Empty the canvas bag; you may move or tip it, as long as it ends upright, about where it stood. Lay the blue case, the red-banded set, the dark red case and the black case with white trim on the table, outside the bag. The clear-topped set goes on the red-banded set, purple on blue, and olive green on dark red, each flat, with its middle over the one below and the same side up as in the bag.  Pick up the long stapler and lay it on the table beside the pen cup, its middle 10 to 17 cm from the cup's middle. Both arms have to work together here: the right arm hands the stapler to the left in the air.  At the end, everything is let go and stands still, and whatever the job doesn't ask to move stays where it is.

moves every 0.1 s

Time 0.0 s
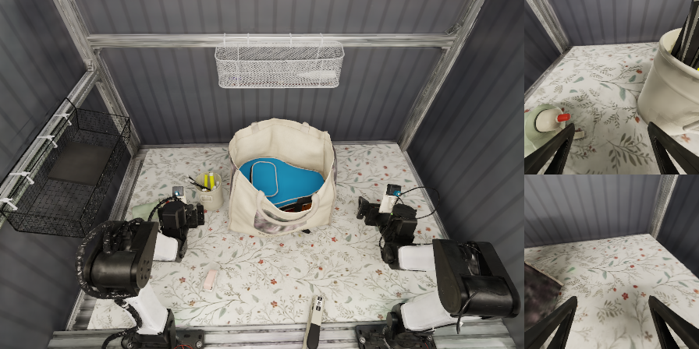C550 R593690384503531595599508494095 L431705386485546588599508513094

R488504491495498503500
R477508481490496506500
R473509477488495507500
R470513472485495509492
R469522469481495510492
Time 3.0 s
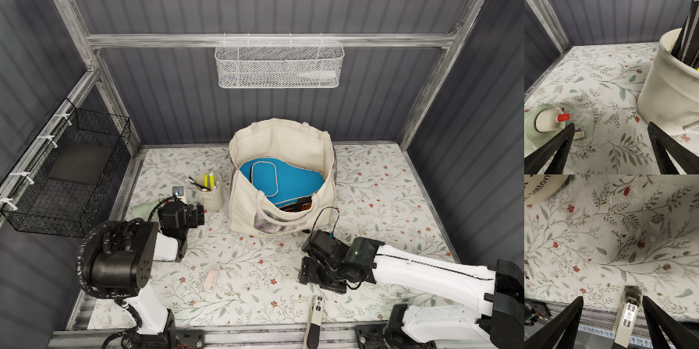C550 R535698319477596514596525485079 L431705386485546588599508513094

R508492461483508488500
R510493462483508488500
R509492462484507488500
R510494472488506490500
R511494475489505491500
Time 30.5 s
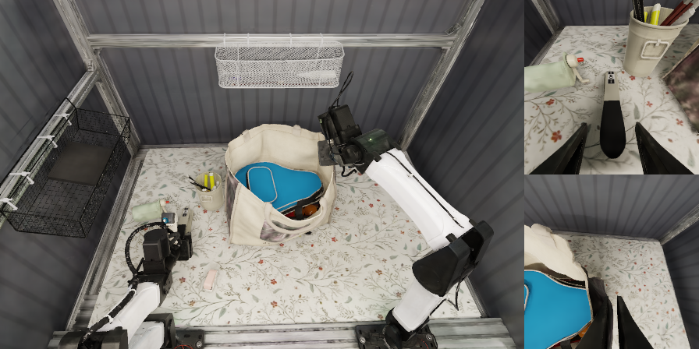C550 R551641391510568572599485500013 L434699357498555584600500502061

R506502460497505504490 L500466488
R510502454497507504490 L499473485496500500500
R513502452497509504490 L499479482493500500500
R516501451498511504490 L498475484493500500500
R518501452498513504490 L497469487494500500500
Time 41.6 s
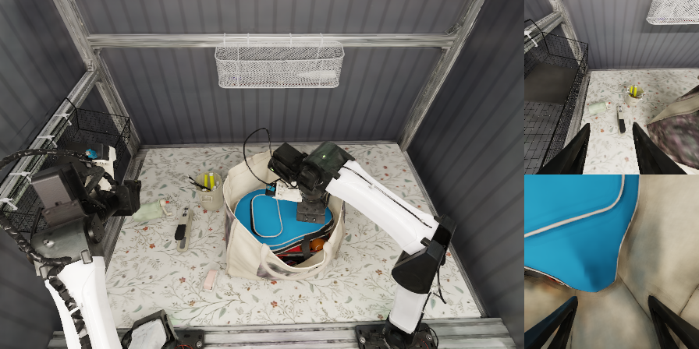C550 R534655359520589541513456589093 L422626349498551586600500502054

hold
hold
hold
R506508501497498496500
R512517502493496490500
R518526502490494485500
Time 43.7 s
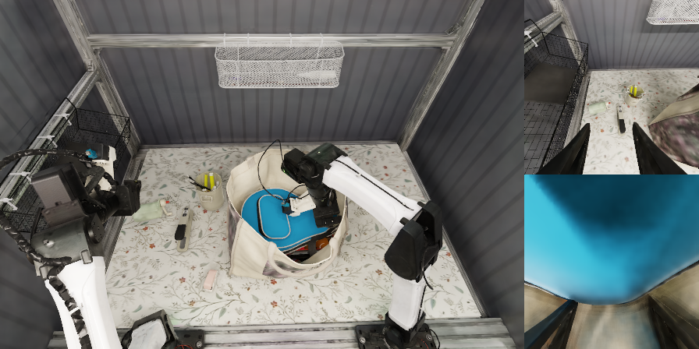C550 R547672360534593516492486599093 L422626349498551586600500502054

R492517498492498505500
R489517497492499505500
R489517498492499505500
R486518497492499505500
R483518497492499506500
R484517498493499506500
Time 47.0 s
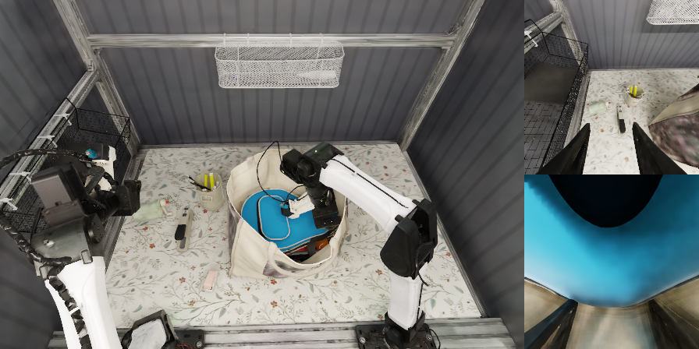C550 R547673359534593511490492599093 L422626349498551586600500502054

R485513500497500506460
R485513500497500506460
R486512503499500506460
R487511504499500506460
R488509504500500506460
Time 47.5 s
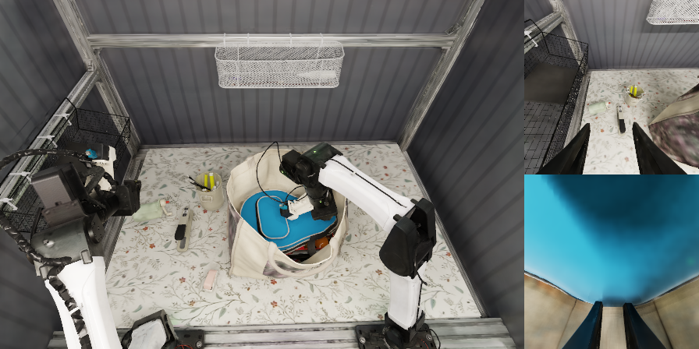C550 R546674359533594508491495599019 L422626349498551586600500502054

R489509504500500505473
R490509503500500504490
R491508501499500504500
R492507500499500503500
R492507500499500503500
R492506501499500503500
R493507501499500503500
R493506501499500503500
R493506501499500503500
R493506501499500503500
R493506500499500503500
R493506500499500503500
R493506500499500503500
R493506500499500503500
R493506500499500503500
R493506500499500503500
R493506500499500503500
R493506500499500503500
R488506500499500504500
R483507499499500505500
R478507499499500506500
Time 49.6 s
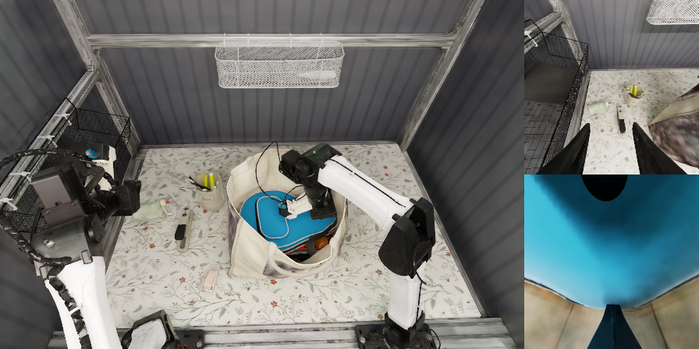C550 R545675359532594509491494599000 L422626349498551586600500502054

R474506498499500506500
R470506497499499507500
R469507496499499508500
R470507495499499508500
R471506494498500508500
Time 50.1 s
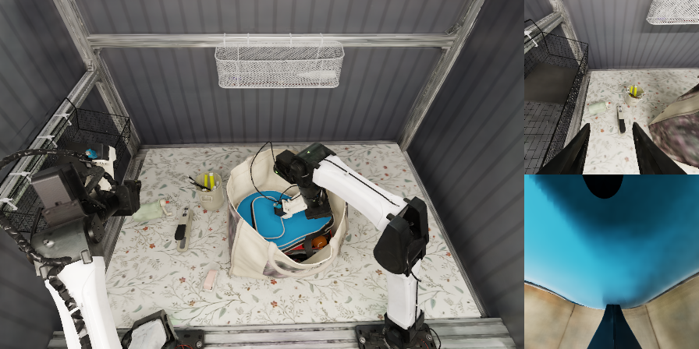C550 R542675360532594510491493599000 L422626349498551586600500502054

R473506494498500508500
R476505494498500508500
R480500493498500507500
R481496494498499507500
R483487494500499507500
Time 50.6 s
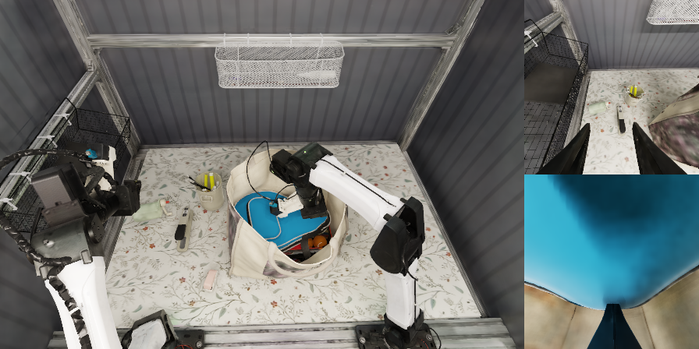C550 R538675360529595511491491599000 L422626349498551586600500502054

R487480493502499506500
R493472493507499504516
R499466493511500502516
R506461493516500500537
R512456493519501499526
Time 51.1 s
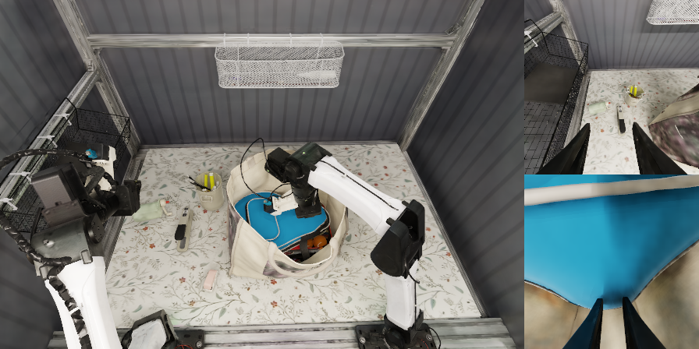C550 R533671360523596518491484598033 L422626349498551586600500502054

R517460494518501498532
R519466496515502497519
R517474497511502496528
R514479498508501496518
R513481496507500497510
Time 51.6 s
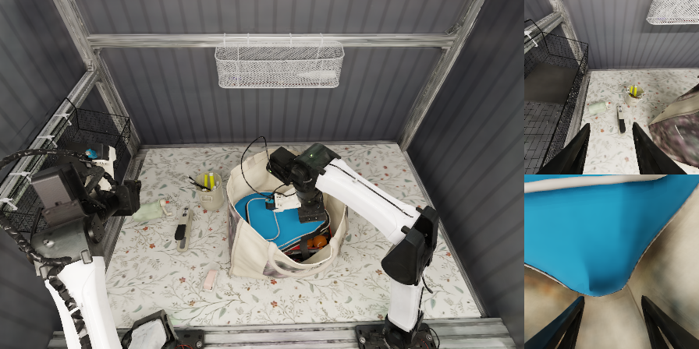C550 R534666360524593528492473596076 L422626349498551586600500502054

R513482495506500497500
R513482495505500497500
R513480494505500498500
R512481494504500498518
R509487495503500498518
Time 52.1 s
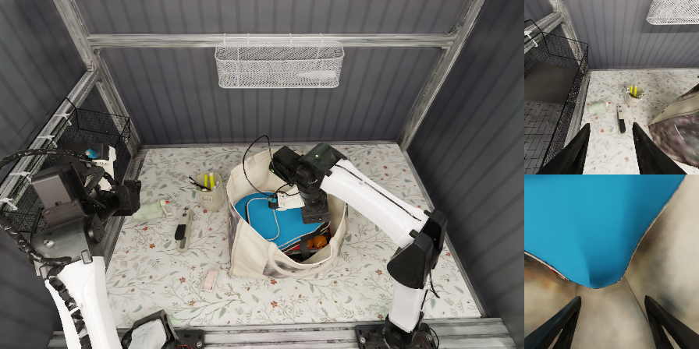C550 R537662359524591532492469595089 L422626349498551586600500502054

R505495497501500498510
hold
R500502501
R499502501
R499502501
R499502501
R499502501
R499502501
R499502501
R499502501
R499502501
R499502501
R499502501
R499502501
R499502501
R499502500
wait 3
R503512502495499497500
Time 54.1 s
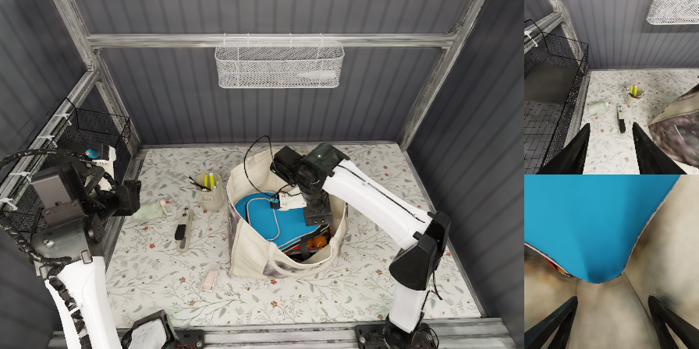C550 R537661359526591533492468594094 L422626349498551586600500502054

R506523505490497494500
R508529506487496493500
R509529506487495493500
R507520503490495496500
R505513500492495498500
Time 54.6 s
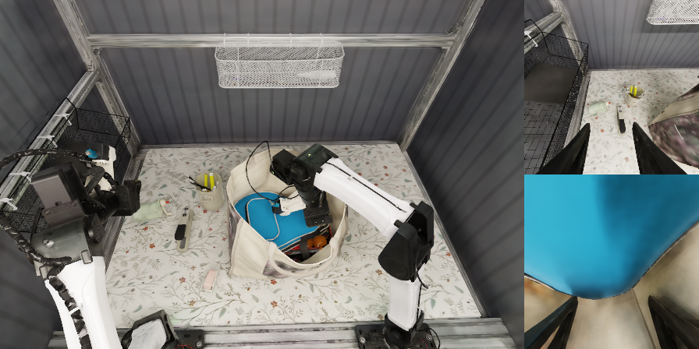C550 R540670361532592523487480597094 L422626349498551586600500502054

R503510499494496500500
R504511499494497501500
R505514498493498502500
R506516498492498503500
R506516498492498503500
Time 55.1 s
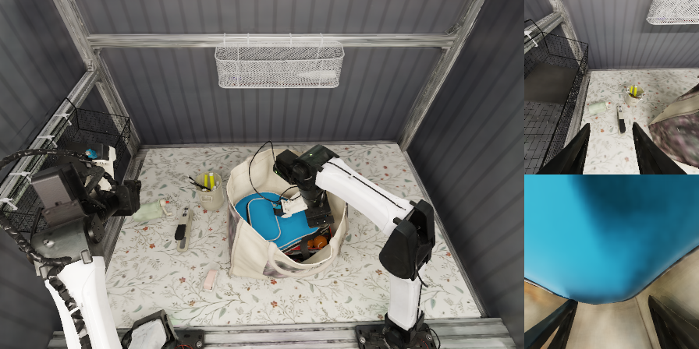C550 R541674362529594518485486598094 L422626349498551586600500502054

R506516498492498503500
R505515499493499502500
R505516499493500502500
R502516499493501501500
R499516499493501501500
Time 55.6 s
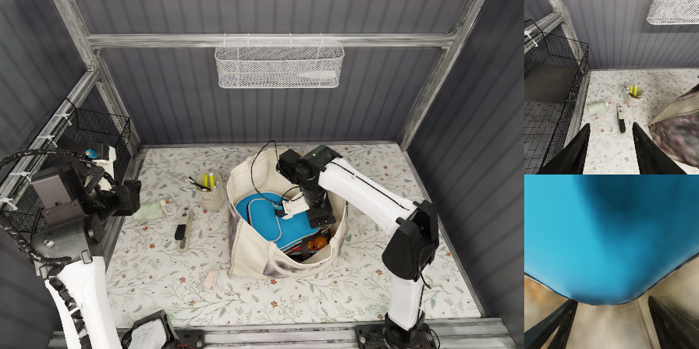C550 R541674361526595517482488598094 L422626349498551586600500502054

R496516499493501501500
R494516498493501501500
R493516498493502501500
R492516499494502501500
R491516499494501502500
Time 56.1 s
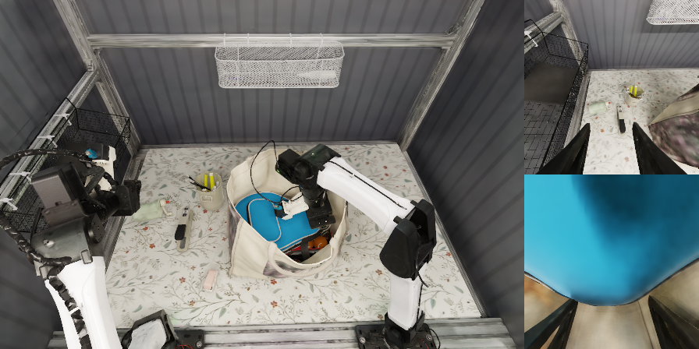C550 R541674361527595515482490598094 L422626349498551586600500502054

R492516499495501502500
R492516499495501502500
R492516500495501502500
R492515500495501502500
R492515500495501502500
R492515500495501503500
R492515500496501503500
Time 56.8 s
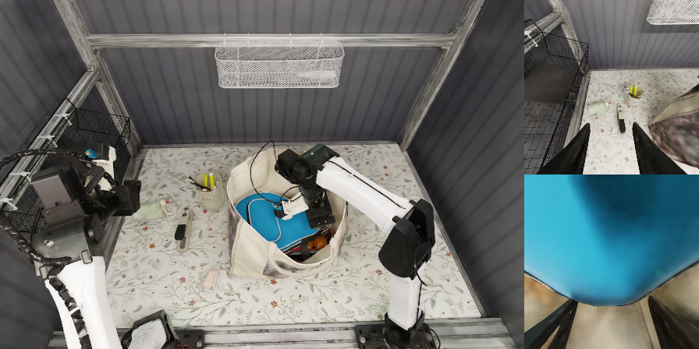C550 R541675360528595514482491598094 L422626349498551586600500502054

R492515500496501503500
R492515500496501502500
R493515499495501502500
R493515499495501502500
R493514499496501502500
R493514499496501502500
R493514500496501502500
R493514500496501502500
R493514500496501502500
R493514500496501502500
R493514500496501502500
R493514500496501502500
R493514500496501502500
R493513500496501502500
R495505500497502502500
R496497500498503502500
R498493500499503502500
R500490500500503502500
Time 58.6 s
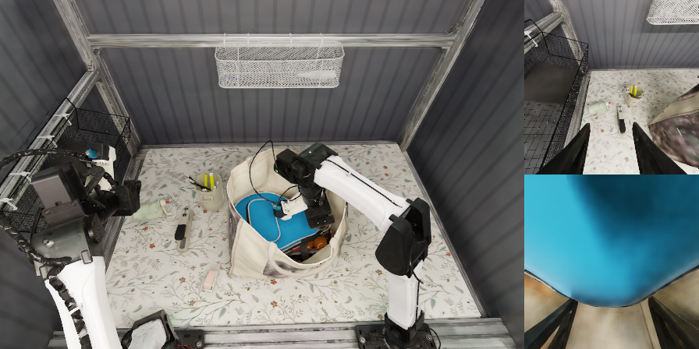C550 R540674360528595511483494598094 L422626349498551586600500502054

R503490501501503502500
R506491501501502502500
R510492501
R513492501
R514492501500502501500
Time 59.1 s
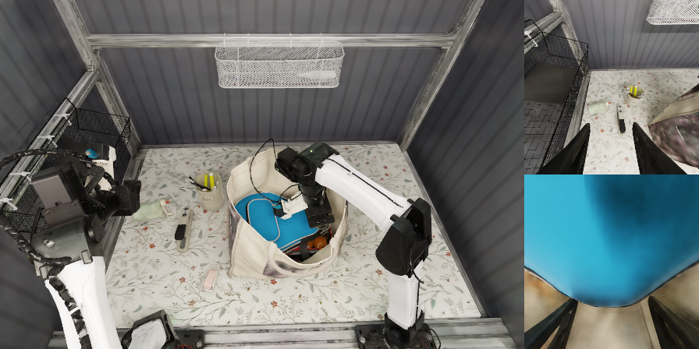C550 R540674360526596510483494598094 L422626349498551586600500502054

R515493501
R514495501
R513498501
R513503501501503498500
R513507501500502498500
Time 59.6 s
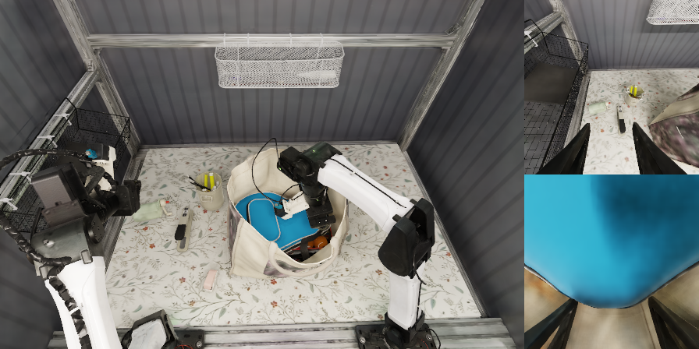C550 R540675360524597509484495598094 L422626349498551586600500502054

R513510501500502498500
R511511502500502498500
R510510502500502497500
R509509502500501497500
R509510502499501496500
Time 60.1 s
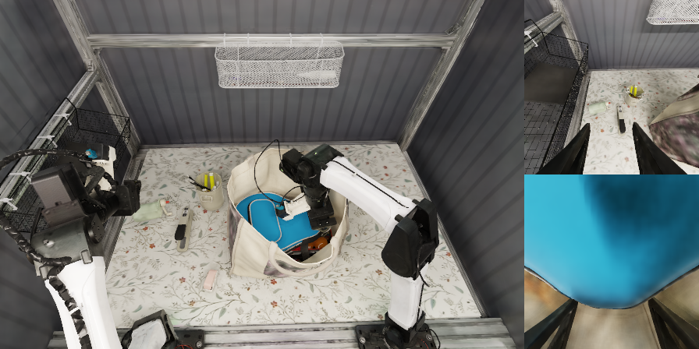C550 R541677360523597509485494599094 L422626349498551586600500502054

R507510502499501497500
R505509502
R502509501499501498500
R500509501
R499509501
R498509501499501499500
R498509501
R499509502
R499509502
R499509502
R498509501
R498509501
R498509501
R499509502
R499509502
R499509502
R498509501
R498509501
R498509501
R502506502
R505503502500501498500
R507501502
R510500502500501497500
R511501502500501496500
R513502502500501496500
R512505502500501496500
R512507501500501496500
R512509501500501496500
R512511502500501496500
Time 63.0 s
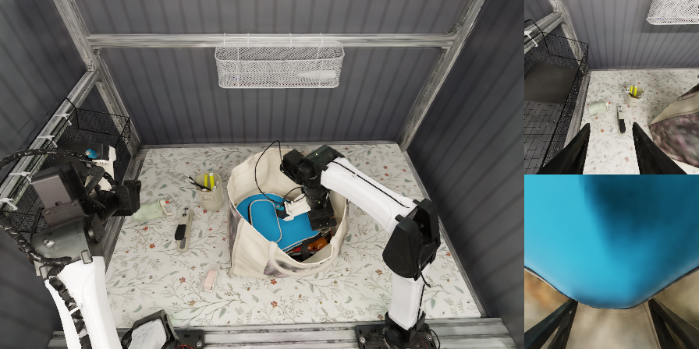C550 R541677360523597509485494599094 L422626349498551586600500502054

R511510502499501496500
R511510502499501496500
R511509502499501496500
R511509502499501495500
R511508502499501495500
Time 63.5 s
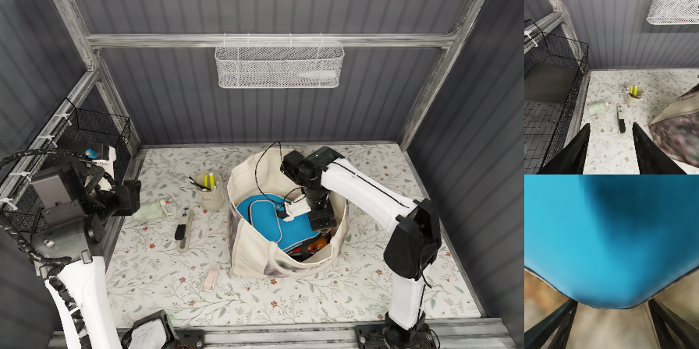C550 R542678360522597509485494599094 L422626349498551586600500502054

R511508502499500495500
R511508502499501495500
R511508502499501495500
R511508502499501495500
R511508502499500495500
R511508502499501495500
R511508502499501495500
R511508502499501495500
R511508502499501495500
R511508502499501495500
R508502502500501496500
R506495501501500496500
R504489501502500497500
R502483501503500497500
R501481501504500498500
R501479502505501498500
R502480501505502498500
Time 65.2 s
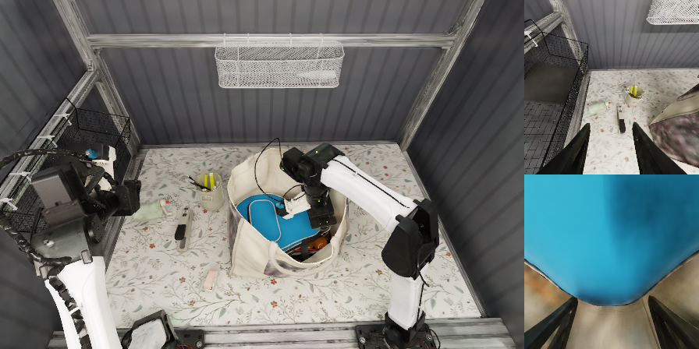C550 R541675360522597509486494599094 L422626349498551586600500502054

R504481500505502497500
R507484499505503496500
R510487498505504495500
R510487498504504495500
R510488497504503495500
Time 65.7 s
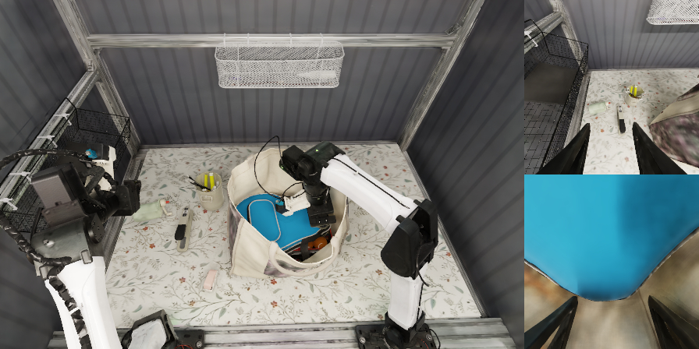C550 R541674361524596511490491599094 L422626349498551586600500502054

R509488497503502495500
R508488497503501496500
R507488497502500496500
R506489497502500497500
R505489497502500497500
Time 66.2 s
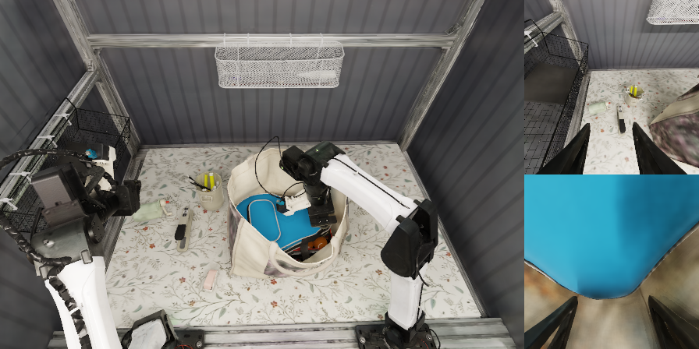C550 R542673360526596511492490599094 L422626349498551586600500502054

R505489497502500497500
R504490497502499498500
R504492497
R505495496
R505495496
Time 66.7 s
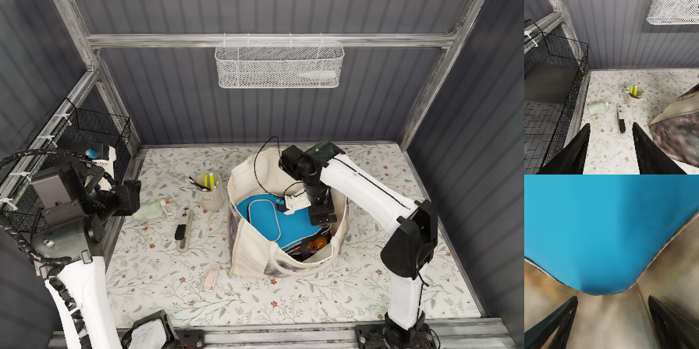C550 R543672361527595514491488599094 L422626349498551586600500502054

R504495495
R504495495
R504496495
R504497495
R503498496
R503501496
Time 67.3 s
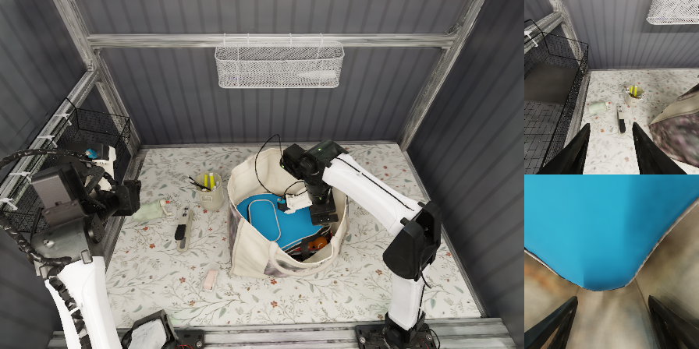C550 R543670361526595515492487599094 L422626349498551586600500502054

R503502496
R503502496
R503501496
R503501497
R503502496
R503502496
R503501496
R503501496
R503501496
R503504496496500497500
R504507495495500497500
R505509495494499496500
R505511494493499496500
R505513494492499495500
R505512494492500495500
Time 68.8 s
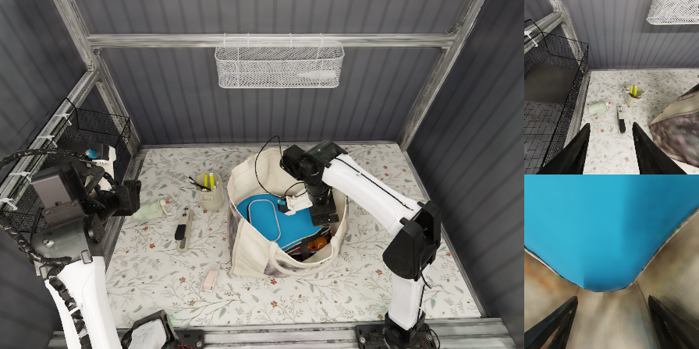C550 R543671360527595515490488599094 L422626349498551586600500502054

R505512494492500495500
R505511494493500496500
R505508494493500496500
R505508494494500496500
R505507494494501496500
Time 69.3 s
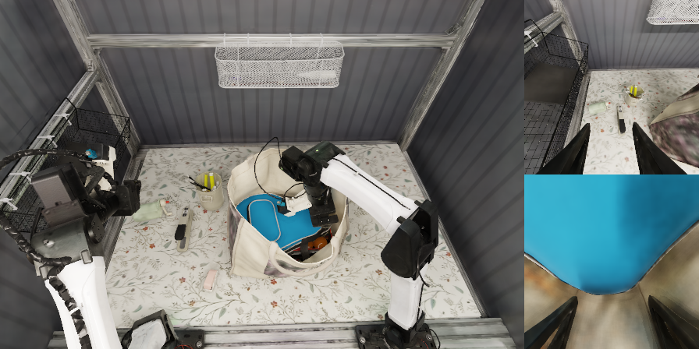C550 R543672360528595513489490599094 L422626349498551586600500502054

R505507494494501496500
R505506494494501496500
R505503494495501497500
R506499494496500498500
R506498494497500498500
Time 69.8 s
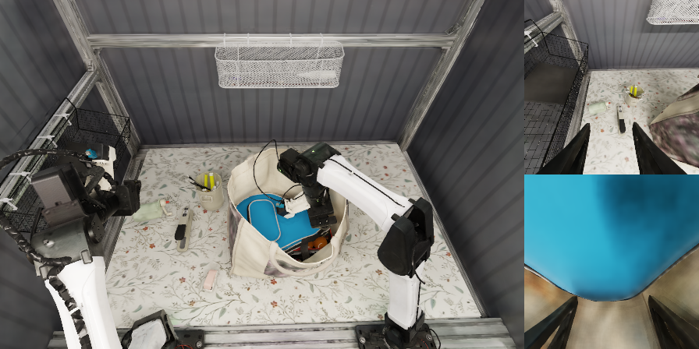C550 R543675360530595510489493599094 L422626349498551586600500502054

R506498494497500498500
R506497494498500498500
R506497494498500498500
R506498494498500498500
R506497494498500498500
R506498494498500498500
R506498494498500498500
R505497495500500499500
R505497496502500500500
R504497497
R502495499504500501500
R499495502505500502500
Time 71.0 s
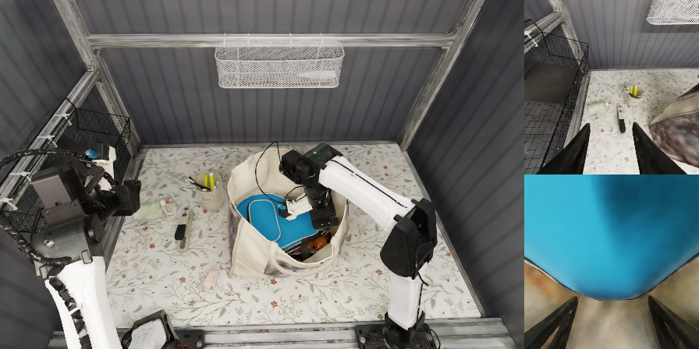C550 R544675359530595509489494599094 L422626349498551586600500502054

R499496502504500502500
R498496504504500502500
R497497504504500502500
R497497504504500502500
R497498505504500502500
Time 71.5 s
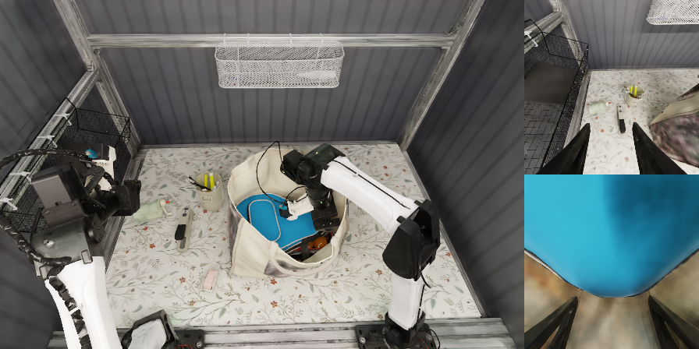C550 R545674358530595510489493599094 L422626349498551586600500502054

R496499505504500501500
R496501505503500501500
R496501505
R497501505
R496501505
R496501505
R496501505
R496504505
R496508506
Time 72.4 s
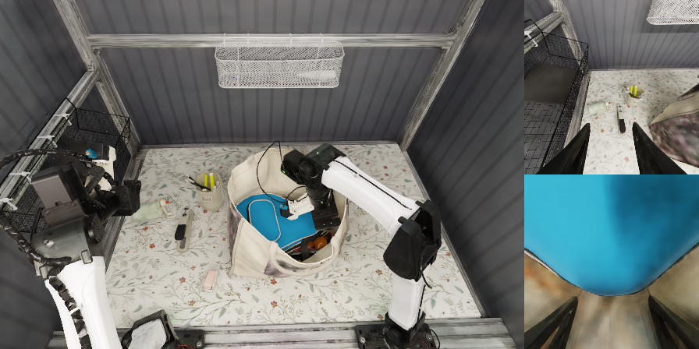C550 R545674358531595510489493599094 L422626349498551586600500502054

R495511506500500502500
R495512506500500503500
R493509506501500504500
R493511506500500504500
R493510506500500505500
